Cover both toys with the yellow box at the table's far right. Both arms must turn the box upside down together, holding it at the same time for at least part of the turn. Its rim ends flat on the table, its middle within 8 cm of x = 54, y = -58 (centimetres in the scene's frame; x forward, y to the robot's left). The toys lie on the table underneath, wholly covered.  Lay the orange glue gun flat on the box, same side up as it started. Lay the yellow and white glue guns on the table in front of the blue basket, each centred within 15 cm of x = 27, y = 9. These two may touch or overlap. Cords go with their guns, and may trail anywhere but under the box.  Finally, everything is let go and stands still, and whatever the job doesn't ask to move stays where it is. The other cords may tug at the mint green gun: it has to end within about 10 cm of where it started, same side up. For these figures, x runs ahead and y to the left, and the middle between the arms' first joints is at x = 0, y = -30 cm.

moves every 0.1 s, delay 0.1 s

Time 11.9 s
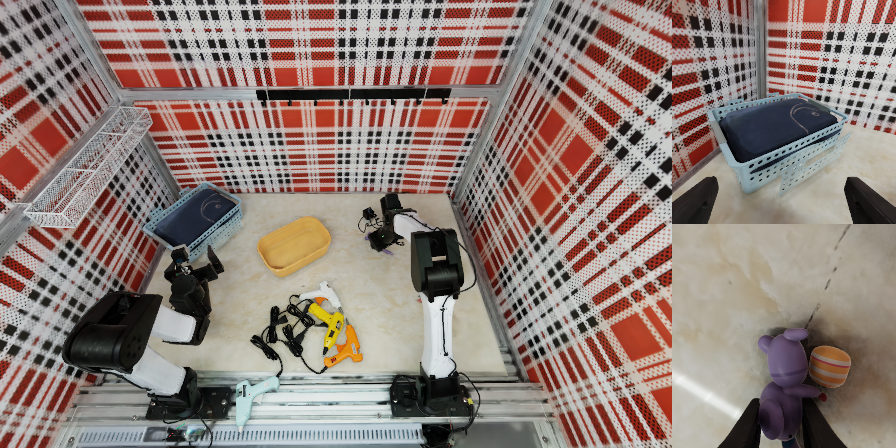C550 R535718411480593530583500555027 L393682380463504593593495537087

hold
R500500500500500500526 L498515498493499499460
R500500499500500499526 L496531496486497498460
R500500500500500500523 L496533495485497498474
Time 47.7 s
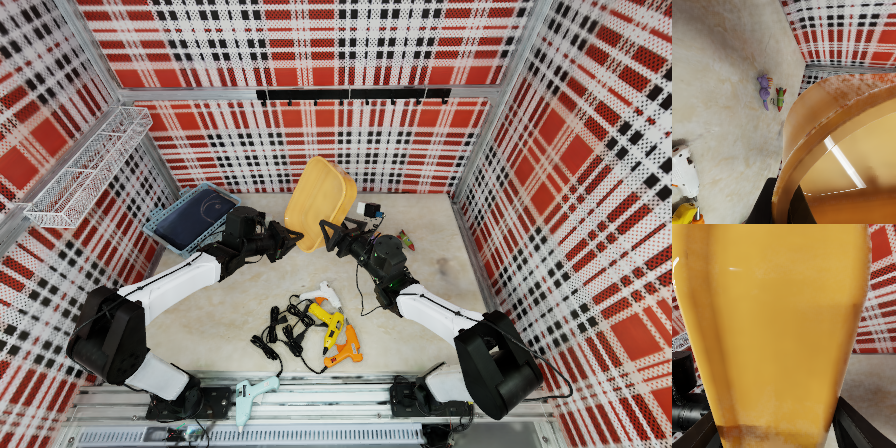C550 R496644379434491575563547561070 L476668383576541551534409522005

R502512499511500475490 L521478515521502471495
R502515500510501474490 L521481513520502471495
R502514499510500475490 L520483511518501473495
R502512498510500476490 L518486510517501474495
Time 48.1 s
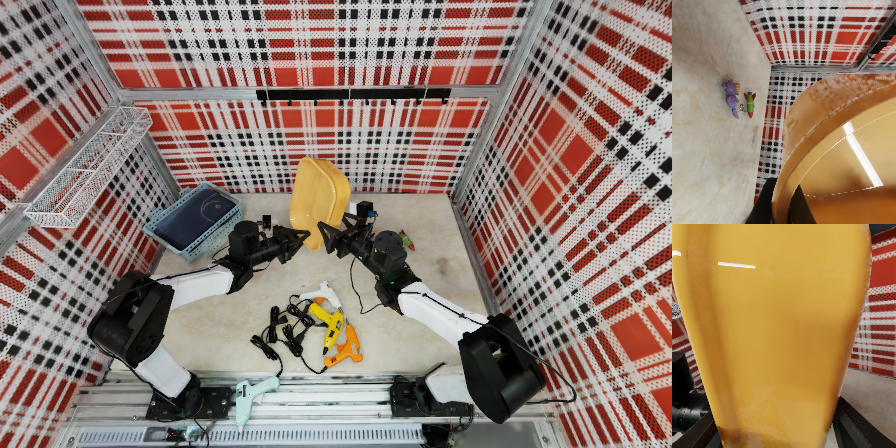C550 R495643379433494574571524566070 L481670387582516555514401508005

R502511499508500479490 L516489508514501478495
R502511498506500482490 L513491506511501481495
R502509498504499485490 L510492504509501485495
R502508498503499489490 L507491502507501489495
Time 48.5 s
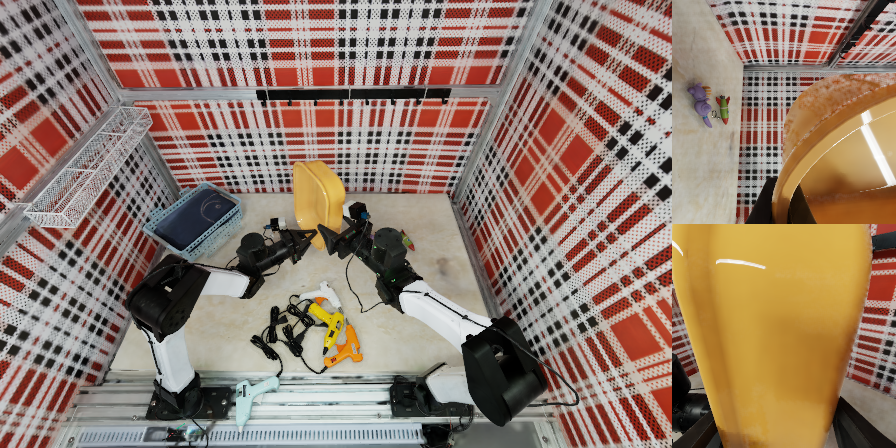C550 R495644379433499574574505567070 L485672390584497555498400499005

R502506498502500492490 L506492502505501492495
R502505498501500493490 L506494503504501494495
R503505499501500494490 L507497503503502494495
R504506499500501494490 L508500504503502495495
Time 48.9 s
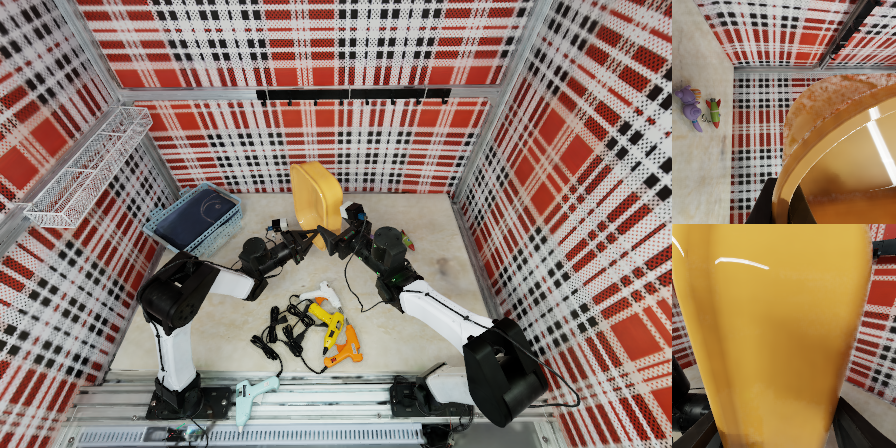C550 R495643379432500573573500568070 L486672390583491555493400495005

R504506499500501495490 L508503503502502496495
R503505499500500495490 L508504503501502496495
R504504499499500496490 L507503502501502497495
R502504498499500497490 L506503502
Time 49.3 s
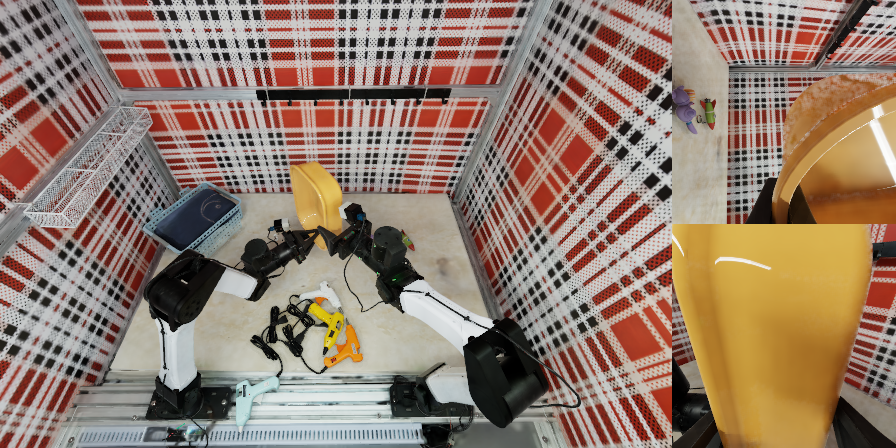C550 R495644379432501574574497568070 L488672391583488555490401494005

R501504498 L504503502
R500504498 L503503503
R500505499 L503503503
R500504499 L503503502
